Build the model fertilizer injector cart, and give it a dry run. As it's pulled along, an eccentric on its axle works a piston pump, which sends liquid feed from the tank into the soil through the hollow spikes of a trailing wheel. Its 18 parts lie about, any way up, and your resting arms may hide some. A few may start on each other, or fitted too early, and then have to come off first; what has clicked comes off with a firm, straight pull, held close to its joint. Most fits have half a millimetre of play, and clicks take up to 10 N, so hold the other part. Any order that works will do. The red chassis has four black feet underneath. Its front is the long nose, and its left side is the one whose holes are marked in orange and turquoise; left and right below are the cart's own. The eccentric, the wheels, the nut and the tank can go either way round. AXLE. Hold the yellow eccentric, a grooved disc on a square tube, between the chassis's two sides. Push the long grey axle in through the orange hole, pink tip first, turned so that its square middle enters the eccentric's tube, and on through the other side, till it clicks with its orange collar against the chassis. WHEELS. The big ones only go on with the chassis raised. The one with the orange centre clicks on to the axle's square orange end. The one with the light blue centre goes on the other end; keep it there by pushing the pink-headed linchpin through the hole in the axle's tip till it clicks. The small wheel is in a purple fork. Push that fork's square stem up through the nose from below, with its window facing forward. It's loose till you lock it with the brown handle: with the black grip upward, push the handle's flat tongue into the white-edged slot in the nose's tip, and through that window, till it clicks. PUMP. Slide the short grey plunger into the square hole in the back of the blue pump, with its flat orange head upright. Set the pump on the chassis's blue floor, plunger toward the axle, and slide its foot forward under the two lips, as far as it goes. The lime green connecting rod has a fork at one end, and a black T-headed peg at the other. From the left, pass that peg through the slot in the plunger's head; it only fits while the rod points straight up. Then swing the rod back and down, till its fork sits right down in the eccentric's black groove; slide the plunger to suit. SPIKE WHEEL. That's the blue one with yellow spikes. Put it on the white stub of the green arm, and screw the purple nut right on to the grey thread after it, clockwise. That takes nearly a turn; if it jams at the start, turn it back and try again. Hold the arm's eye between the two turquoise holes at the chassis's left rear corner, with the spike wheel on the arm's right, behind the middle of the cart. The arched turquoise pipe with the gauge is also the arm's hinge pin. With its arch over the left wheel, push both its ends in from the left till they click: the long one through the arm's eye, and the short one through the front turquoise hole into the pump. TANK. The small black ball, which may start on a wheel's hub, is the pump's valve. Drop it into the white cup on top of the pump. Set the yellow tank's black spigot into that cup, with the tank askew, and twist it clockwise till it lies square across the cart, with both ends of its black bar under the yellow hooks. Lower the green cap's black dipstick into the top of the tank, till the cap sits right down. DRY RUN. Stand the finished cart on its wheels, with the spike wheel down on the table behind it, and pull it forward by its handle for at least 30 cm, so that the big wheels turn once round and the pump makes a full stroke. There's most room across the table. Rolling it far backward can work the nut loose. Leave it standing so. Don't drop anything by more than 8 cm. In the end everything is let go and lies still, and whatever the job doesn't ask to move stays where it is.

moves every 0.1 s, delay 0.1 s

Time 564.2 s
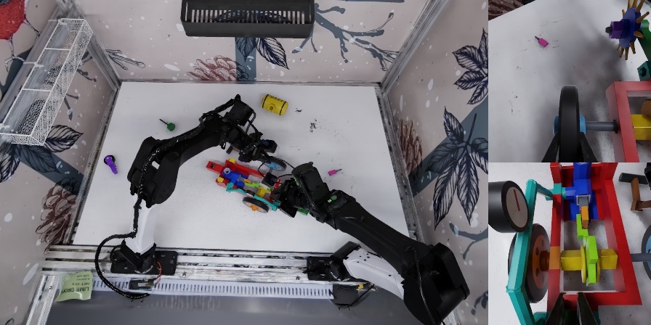C563 R517708324442574534545494589012 L518706354575562479460518410016

L494502483490500502490
L493503482491500502490
L492503480491500502490
L491503478491500502490
R500500499502498498490 L490503477490500502490
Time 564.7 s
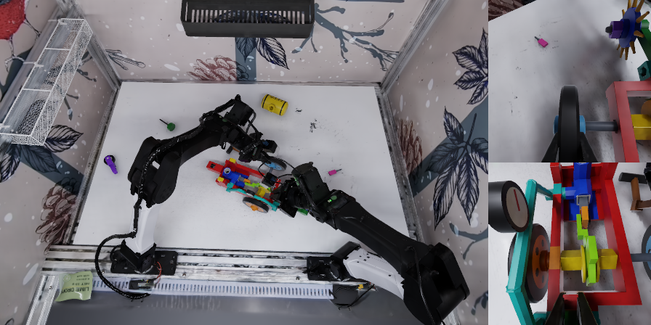C563 R517708324442574534545494589012 L518706354576561478460518410016

R500500499502498498490 L488503476491500503490
R500500499502498498490 L487503474491500504490
R500500499502498498490 L487503472491500504490
R500501500502498498490 L487504471490500505490
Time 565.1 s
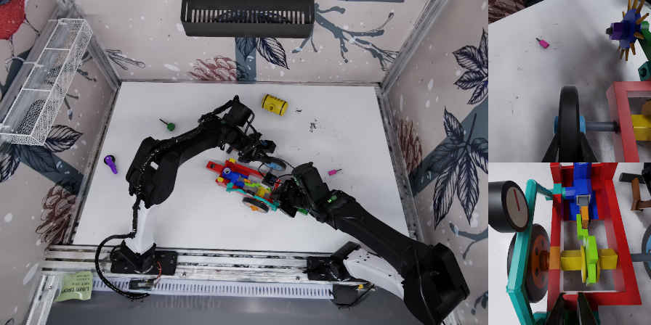C563 R517708324442574534545494589012 L517706354577560480461519410016

R501501500502498498490 L487505470490501505490
L487506468490501505490
L486506467490502506490
L486507465489502506490
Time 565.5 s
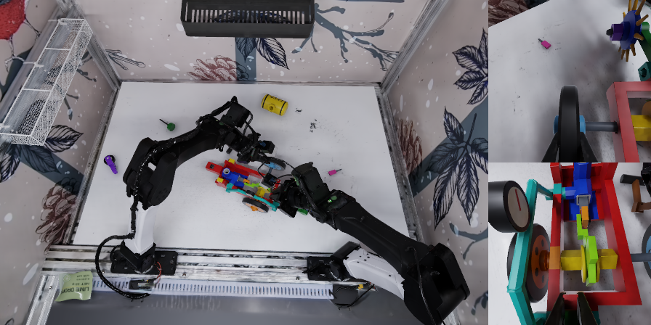C563 R517708324442574534543493590012 L517706354578559481463521410016

L487507466489502506490
L487508466488502506490
L489507469489503506490
L490506472491503506490
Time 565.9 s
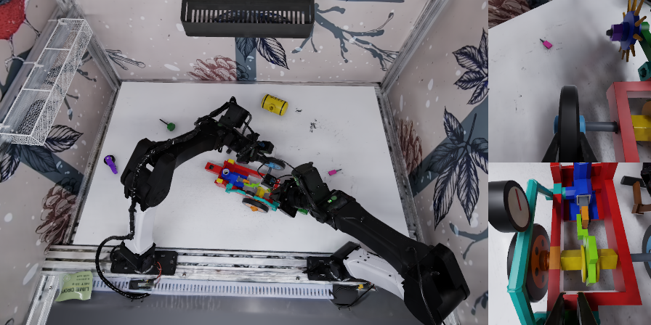C563 R517707324442574534542492590012 L516705354579559482464522409016

L490505472491502506490
R501502500 L490505472491503506490
L490506472491503506490
L490506472491503506490
L490506472491503506490
L490506472491502506490
L490505472491503506490
L490505472491503506490
L490506472491503506490
L490505472491503506490
L490506472491503506490
L490506472491503506490
L490506472491503506490
L490506472491503506490
L500500500500500500490
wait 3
L500500498
L500500498498501501490
L500499498
L501499497498502500490
L500499496497502500490
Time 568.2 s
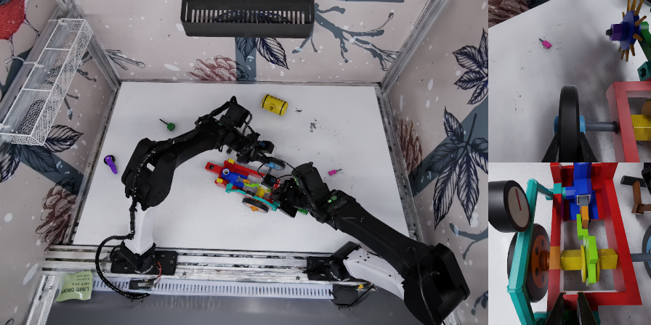C563 R517708324442574534543492590012 L516705354578560482463521410016

L500498496497502500490
L500498495496501500490
L500498495496501500490
L500498495495501500490
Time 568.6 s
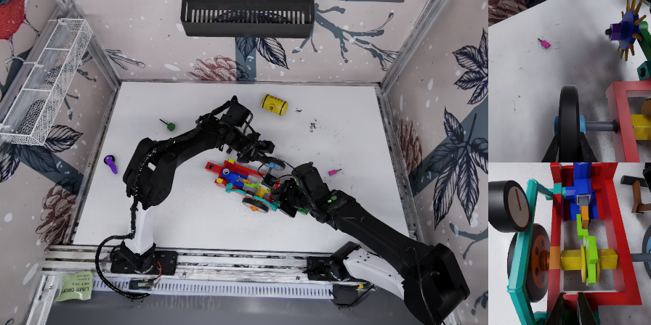C563 R517708324442574534543493590012 L517705354577560481462520410016

L500498495494501500490
L500498494493501500490
L499497494493501500490
L499497494493501500490
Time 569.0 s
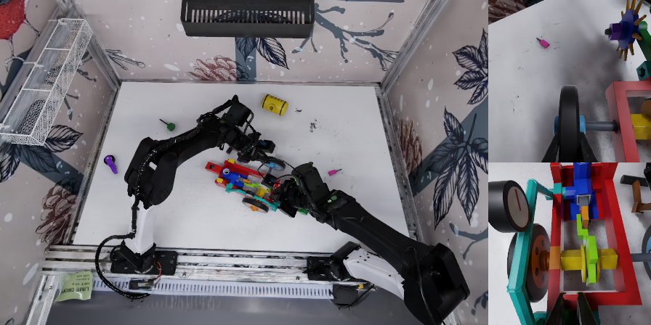C563 R517708324442574534543493590012 L517706354577561479461519410016

L500497494492501500490
L500497493492501500490
L500496493492501499490
L500496492491500499490
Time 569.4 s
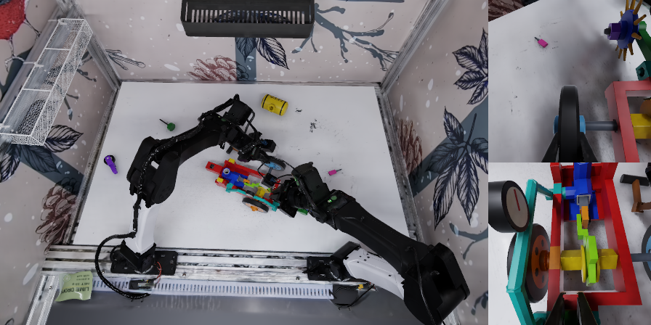C563 R517708324442574534544493590012 L517706354576562478460517410016

L500496492491500500490
L500496491491500499490
L500495491492500499490
L500495492493500499490
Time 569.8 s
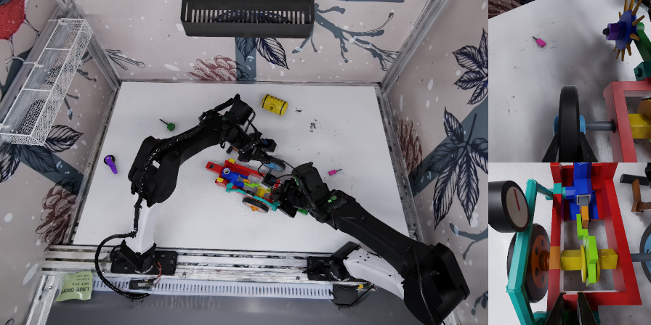C563 R517708324442574534544493590012 L517706353575562476459514410016

L500495492495500498490
L500495494498500498490
L500495494
L499495493
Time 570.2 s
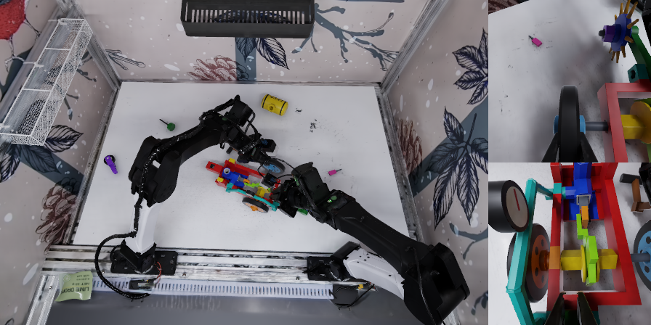C563 R517708324442574534544493589012 L516706352574561474459510409016

L499495494
L499494496
L499493499503499498490
R500500499502498499490 L499494503504499499490
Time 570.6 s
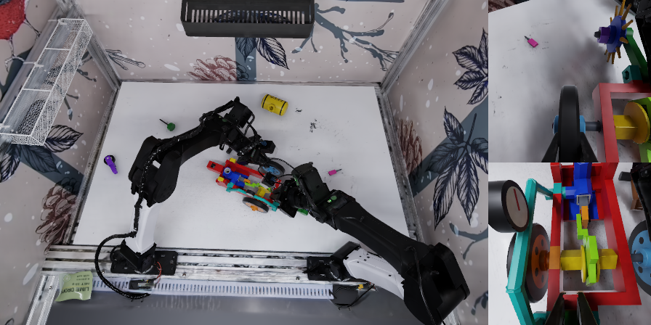C563 R517708324443575534546494589012 L516707350575560472459508409016

R500500499502497499490 L498495506506498499490
R500500499502497499490 L498495506506498500490
R500500499502497499490 L498495505506498500490
R499500499502497499490 L498495504505498500490
R499500499502497499490 L498495504505498500490
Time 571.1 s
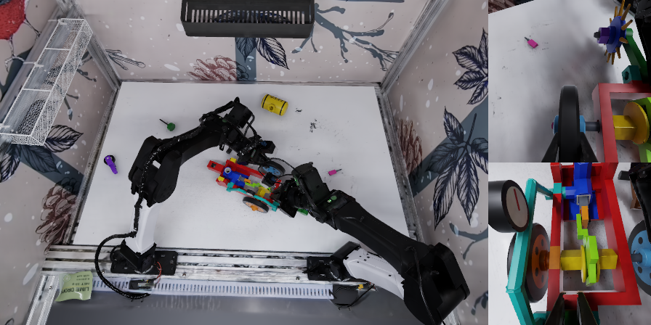C563 R517708324443575534546494589012 L516707350575560472459508409016

R499500499502497499490 L498495504505498500490
R499500499502497499490 L498495504505498500490
R499500499502497499490 L498495504505498501490
R499500499502497499490 L499495504505499501490
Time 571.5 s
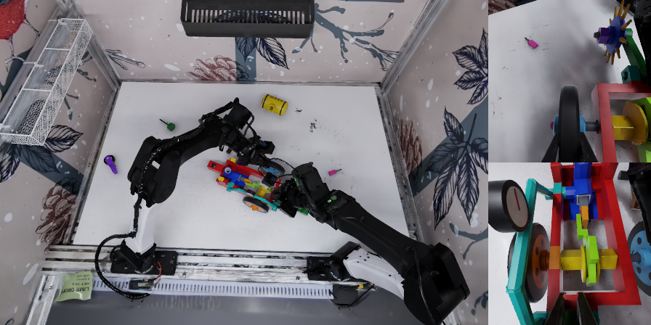C563 R517708324443575534545494589012 L516707350576559472459509409016

R499500499502497499490 L499495505505499501490
L500496505504499501490
L500496505504499500490
L500497505503499500490
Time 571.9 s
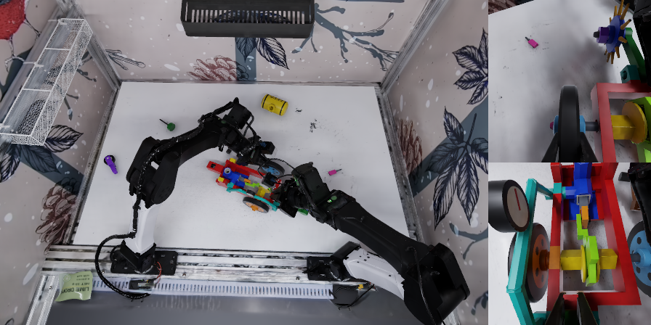C563 R517708324443575534544493589012 L516707350575560473460510409016

L500497505503499500490
L501497505
L501497505
L501497505
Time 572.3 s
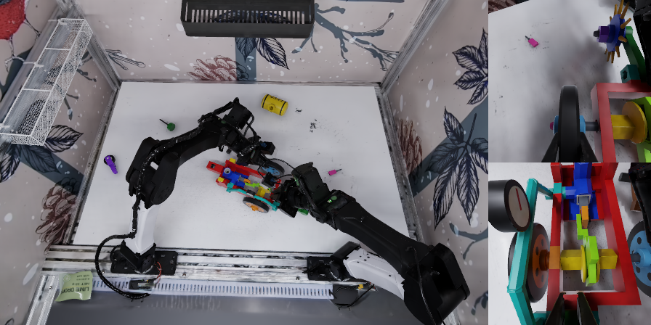C563 R517708324443575534544492589012 L516707350575561474460510409016

L501497505
L501497504
L501497504
L501497504
L501498504
L501498504
L501498504
L501498504
L501498504
L501498503
L501498503
L501498503
L501498503
L501498503
L501498503
L501498503
L501498503
L501498503
L500499500
R499501498 L499500498501501500490
R499501498 L499501496500502500490
R499501498 L498502493
L497502490
L496503487499502500490
R499501498 L496504487
R500501498 L496505485497502501490
R500501498 L495505483497502501490
